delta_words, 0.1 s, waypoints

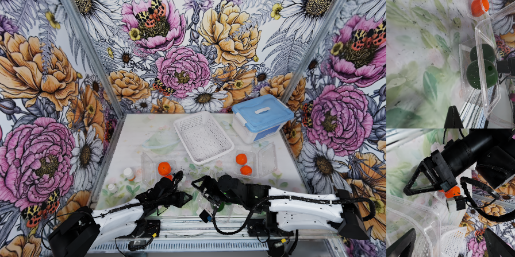R 32 705 253, -77 54 34, -50 -84 21, 84. L -10 834 255, 82 55 19, 57 -73 -38, 0. Camera 886, 1 77 64, 100 -1 0

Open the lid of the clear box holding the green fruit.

R left 6 up 15 away 1 tipaway 1 ccw 1 tipleft 3 open 1 L down 1 tipaway 0
